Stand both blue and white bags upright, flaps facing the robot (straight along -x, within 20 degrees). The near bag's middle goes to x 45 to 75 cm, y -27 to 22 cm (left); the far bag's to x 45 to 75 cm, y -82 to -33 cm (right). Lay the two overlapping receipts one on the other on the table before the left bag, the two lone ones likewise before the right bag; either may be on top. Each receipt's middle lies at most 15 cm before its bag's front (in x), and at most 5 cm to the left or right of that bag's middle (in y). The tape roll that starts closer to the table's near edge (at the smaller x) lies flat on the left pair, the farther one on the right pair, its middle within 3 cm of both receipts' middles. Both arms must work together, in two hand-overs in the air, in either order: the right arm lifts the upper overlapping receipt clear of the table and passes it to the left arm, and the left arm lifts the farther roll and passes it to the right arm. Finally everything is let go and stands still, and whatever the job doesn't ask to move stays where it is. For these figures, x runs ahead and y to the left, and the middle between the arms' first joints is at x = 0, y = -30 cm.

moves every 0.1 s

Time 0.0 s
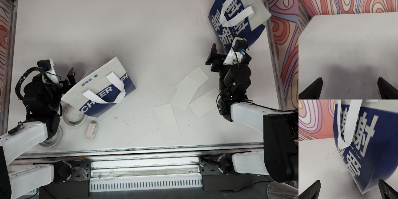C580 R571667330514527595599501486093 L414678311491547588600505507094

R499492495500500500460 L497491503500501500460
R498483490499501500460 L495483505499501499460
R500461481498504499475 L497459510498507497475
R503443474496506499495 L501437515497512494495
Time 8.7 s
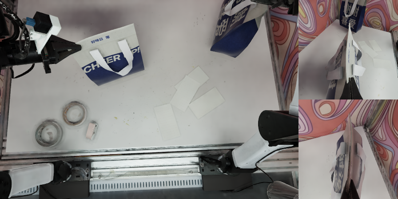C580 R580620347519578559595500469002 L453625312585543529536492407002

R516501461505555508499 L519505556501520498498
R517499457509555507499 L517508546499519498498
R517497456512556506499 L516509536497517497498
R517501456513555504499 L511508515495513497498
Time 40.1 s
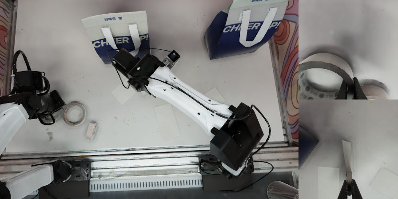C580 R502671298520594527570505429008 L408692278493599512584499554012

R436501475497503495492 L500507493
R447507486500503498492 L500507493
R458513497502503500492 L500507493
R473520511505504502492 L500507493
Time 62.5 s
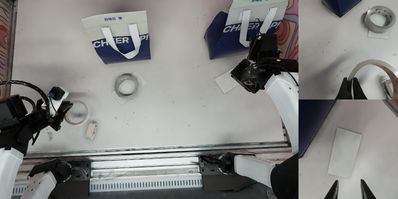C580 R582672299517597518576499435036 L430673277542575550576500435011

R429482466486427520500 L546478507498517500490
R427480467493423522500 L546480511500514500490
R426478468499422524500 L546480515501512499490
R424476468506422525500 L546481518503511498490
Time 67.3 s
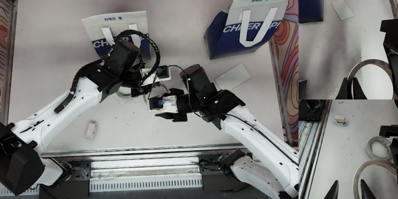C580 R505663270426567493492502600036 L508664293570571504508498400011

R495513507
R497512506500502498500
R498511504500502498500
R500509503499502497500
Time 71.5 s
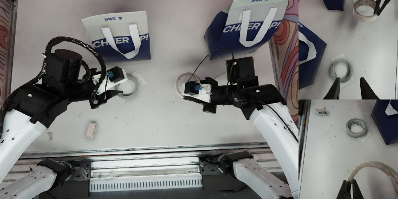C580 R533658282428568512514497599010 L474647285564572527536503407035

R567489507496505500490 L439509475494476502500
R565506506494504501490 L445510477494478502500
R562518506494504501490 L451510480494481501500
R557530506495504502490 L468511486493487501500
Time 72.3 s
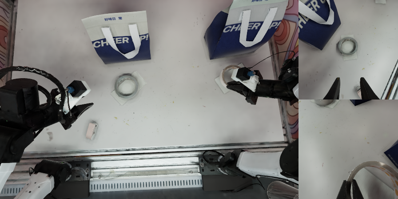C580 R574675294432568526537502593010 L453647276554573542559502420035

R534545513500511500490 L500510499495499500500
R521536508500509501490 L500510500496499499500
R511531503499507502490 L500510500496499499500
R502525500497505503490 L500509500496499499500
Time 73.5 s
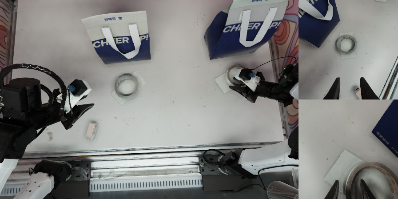C580 R582688300437569537546495589035 L453649276554574539560498420035

R493507490493501505500
R495505492495501504500
R497498494497501503500
R500494495
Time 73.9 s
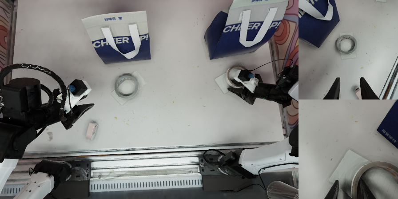C580 R581690298435568534547500588035 L453649276554574539560498420035

R502482495
R505470495
R505455495
R504444495503498497500
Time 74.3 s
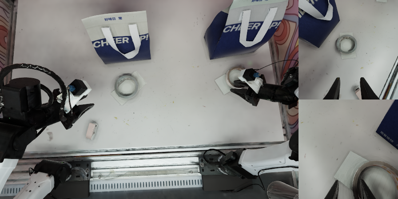C580 R582685296434567533549505587035 L453649276554574539560498420035

R495441488502498497500
R487442482501498498500
R485453481
R487462484
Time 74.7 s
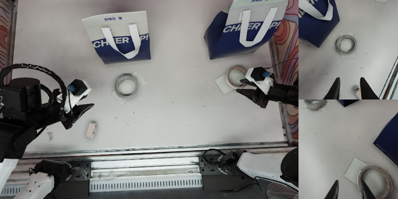C580 R579667291434567534548503587035 L453649276554574539560498420035

R493476491
R497485496
R500490500502498497500
R501491502503498496500
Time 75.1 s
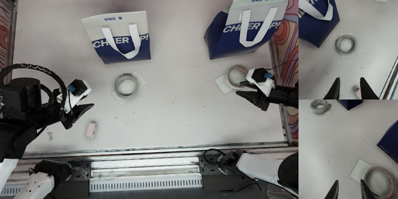C580 R578664289433567533548506587035 L453649276554574539560498420035

R502491503503498496500
R502493503503499496500
R501496501502499497500
hold
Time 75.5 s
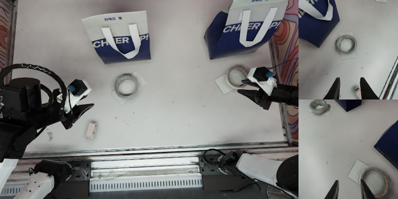C580 R578662290434567534548502588035 L453649276554574539560498420035

hold
R501502499
hold
hold
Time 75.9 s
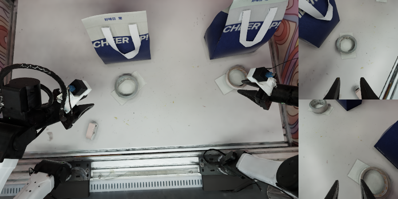C580 R578662290435568534548502588035 L453649276554574539560498420035

hold
hold
hold
hold
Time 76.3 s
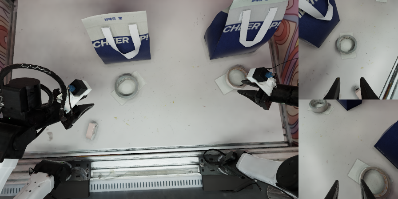C580 R578662290435568534548502588035 L453649276554574539560498420035

hold
hold
hold
hold
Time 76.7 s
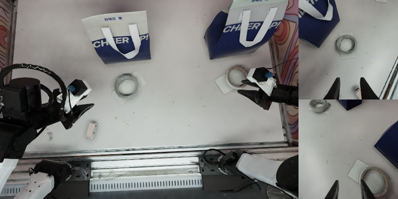C580 R578662290435568534548502588035 L453649276554574539560498420035

hold
hold
hold
hold
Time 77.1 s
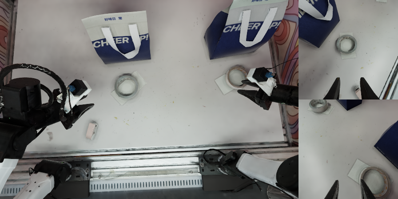C580 R578662290435568534548502588035 L453649276554574539560498420035

done
